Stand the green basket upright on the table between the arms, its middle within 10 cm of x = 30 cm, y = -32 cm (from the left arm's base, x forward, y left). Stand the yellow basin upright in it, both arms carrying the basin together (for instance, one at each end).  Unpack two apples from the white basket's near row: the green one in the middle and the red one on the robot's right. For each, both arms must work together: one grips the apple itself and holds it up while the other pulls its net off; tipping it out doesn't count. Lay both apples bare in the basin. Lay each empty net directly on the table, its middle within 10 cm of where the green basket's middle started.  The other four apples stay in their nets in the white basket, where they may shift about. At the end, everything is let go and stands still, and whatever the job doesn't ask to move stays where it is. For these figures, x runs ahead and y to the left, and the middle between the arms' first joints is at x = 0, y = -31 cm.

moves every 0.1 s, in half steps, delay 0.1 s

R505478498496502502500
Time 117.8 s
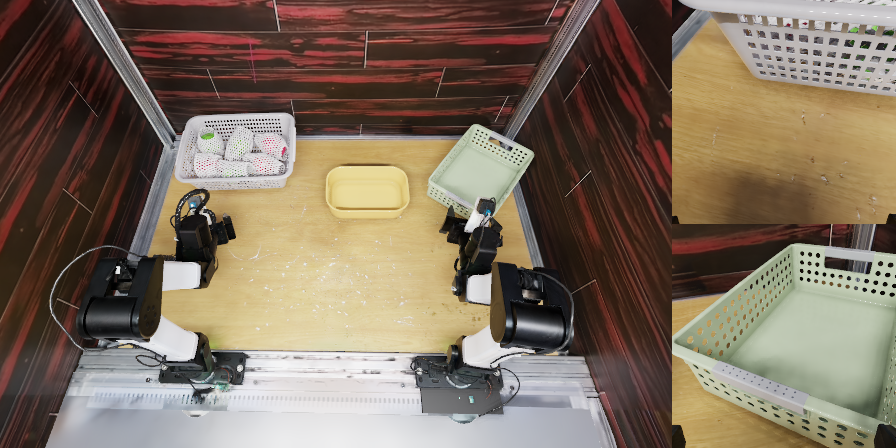C561 R583701370520523595597507478089 L404712374477548585597504524089

R510454493493504503500
R530454513485510505492
R553468533476514509492
R568508544462518513490
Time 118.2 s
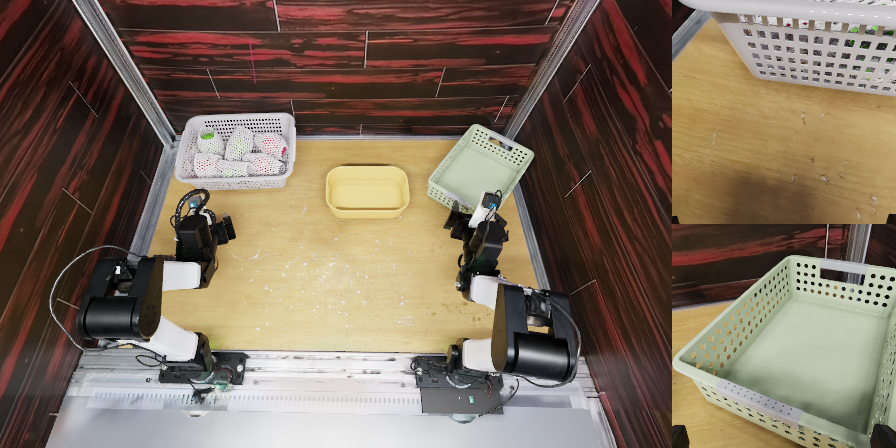C561 R585693371521525594597508476083 L404712374477548585597504524089

R568534537453520517494
R564544534450520521491
R563540533452522520494
R567534531454524519491
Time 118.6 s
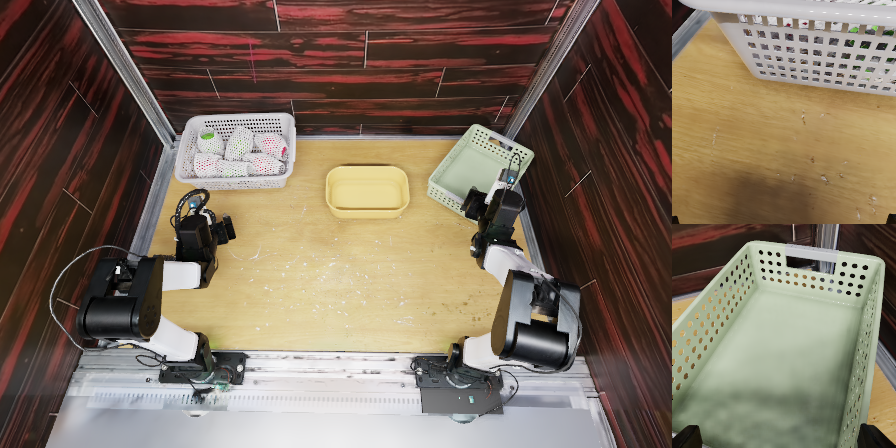C561 R596693380528542586594508466071 L404712374477548585597504524089

R568530528454524519493
R570528527454526519490
R571528525456526518494
R564528519457526516491
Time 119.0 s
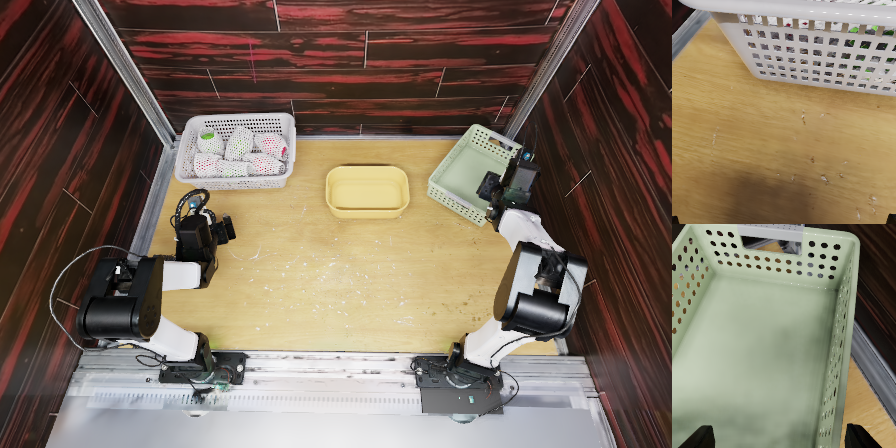C561 R607694388532560573589508454059 L404712374477548585597504524089

R555530510458524515494
R546526503465520514500
R530522493474516510500
R524518491477514508494
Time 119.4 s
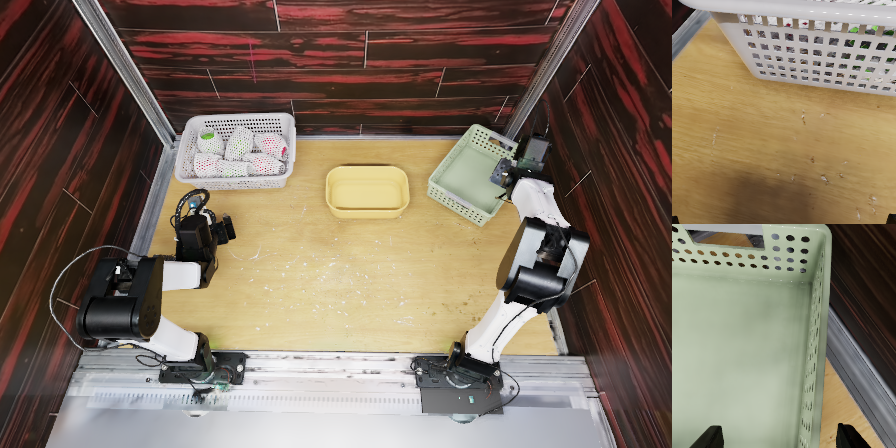C561 R615696394534572561584505446052 L404712374477548585597504524089

R523516494481512507494
R525510502483512506500
R527508501485512505500
R524506500486512504500
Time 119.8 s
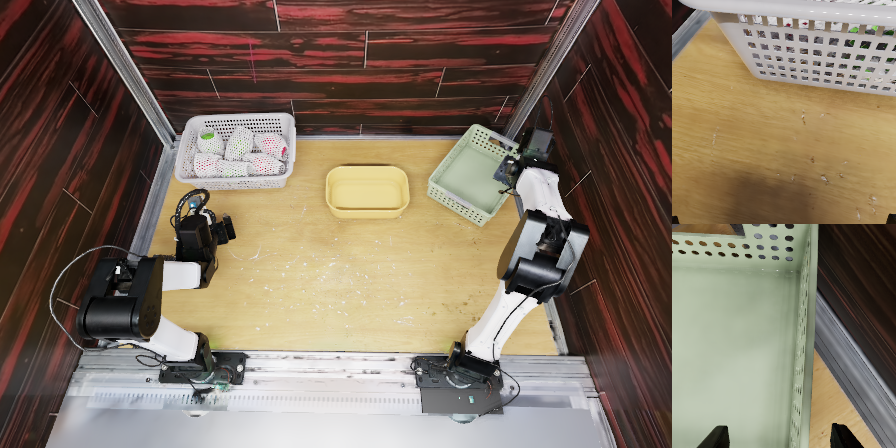C561 R618697395534578552581503442046 L404712374477548585597504524089

R523506498486510504500
R523508498486510504500
R523508498488510503500
R517508494490508502500
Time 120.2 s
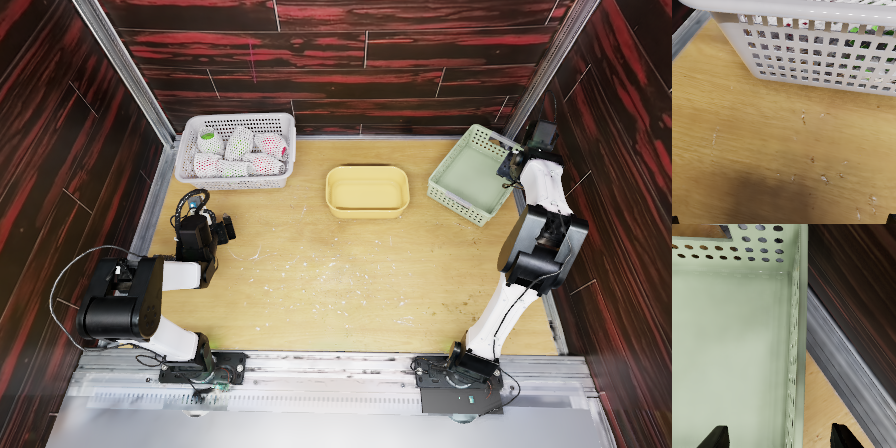C561 R620697396534581547580502440046 L404712374477548585597504524089

R512506492494508501500
R509504491496506500500
R509502496497506499500
R510500498497506499500
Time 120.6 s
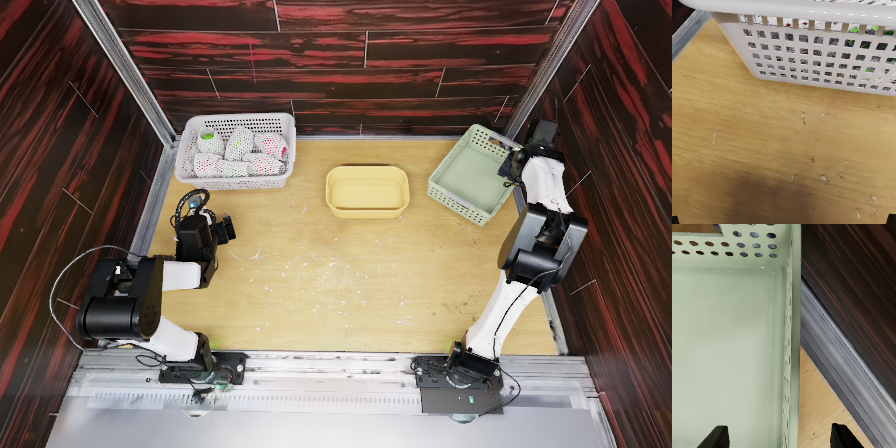C561 R621698396533583545579502439046 L404712374477548585597504524089

R510500498497506499500
R508502498
R507502497
R505502498
